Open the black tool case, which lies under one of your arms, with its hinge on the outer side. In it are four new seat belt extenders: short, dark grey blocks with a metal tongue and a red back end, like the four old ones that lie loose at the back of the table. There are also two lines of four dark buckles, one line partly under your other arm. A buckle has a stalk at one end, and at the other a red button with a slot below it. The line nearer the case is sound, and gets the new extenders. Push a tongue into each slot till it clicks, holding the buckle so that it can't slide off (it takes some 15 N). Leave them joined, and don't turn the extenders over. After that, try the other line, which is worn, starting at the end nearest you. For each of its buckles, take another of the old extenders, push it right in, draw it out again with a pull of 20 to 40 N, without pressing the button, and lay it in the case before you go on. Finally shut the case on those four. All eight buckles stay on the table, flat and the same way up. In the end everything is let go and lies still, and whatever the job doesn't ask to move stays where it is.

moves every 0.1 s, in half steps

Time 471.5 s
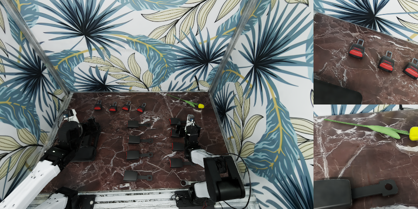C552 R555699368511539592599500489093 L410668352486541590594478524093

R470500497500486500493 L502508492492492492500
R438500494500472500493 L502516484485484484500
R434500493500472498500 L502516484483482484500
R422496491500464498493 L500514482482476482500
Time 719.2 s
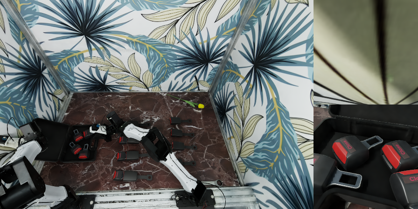C552 R411711347411537475472497596000 L326691319414552496495499600080

R509534496496502491500 L502500492496498499495
R507534495496502491500 L507502489495498497495
R507532497497502493500 L516498485494498490495
R509532498497502493500 L525494481492498482507
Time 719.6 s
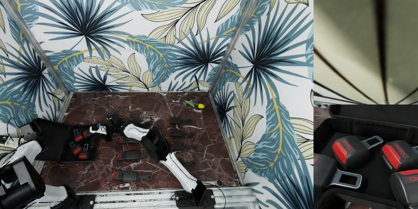C552 R411711347411537475472497596000 L327691319415552496494499600080

R509532498497502493500 L535482479492496480500
R509534498496502491500 L546472479491496477500
R507532497496502491500 L559460476491496475500
R509532498496502491500 L571452477492496474500
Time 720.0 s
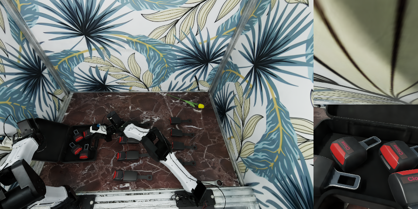C552 R411711347410537475472497596000 L330687318420559493491500600080

R509532498496502491500 L587448477491498467500
R509532498496502491500 L598448475490498461500
R507532497496502491500 L608452477491500457500
R507532497496502491500 L615458481494500454500
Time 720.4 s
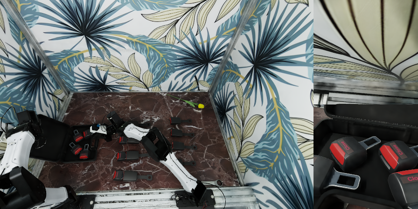C552 R411711347410537475472497596000 L341678319428569493490499599080

R507534497496502491500 L621466482495500450500
R507532497496502491500 L624472485495500448500
R509532498496502491500 L628482488498502444500
R509532498496502491500 L627490492498502444500
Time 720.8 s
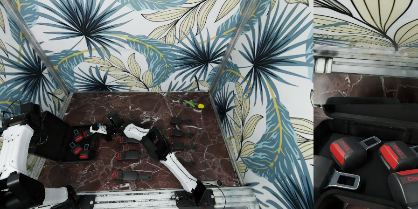C552 R411711347410537475472497596000 L355671320442581496491498600080

R509532498496502491500 L626500496499500442500
R507532495496502491500 L628506498497500440500
R507534495496502491500 L629514502499500440500
R509534496496502491500 L630520507501500439500
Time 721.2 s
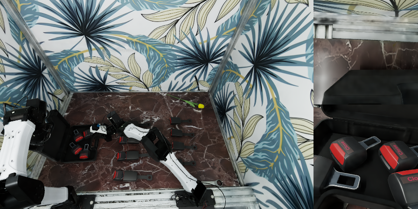C552 R411711347410537475472497596000 L368669321458591498493499600080

R509532498496502491500 L631528511506498438500
R509532498496502491500 L632534515506498436500
R509532498496502491500 L633544518508498436500
R509532496496502491500 L634550522508498436500
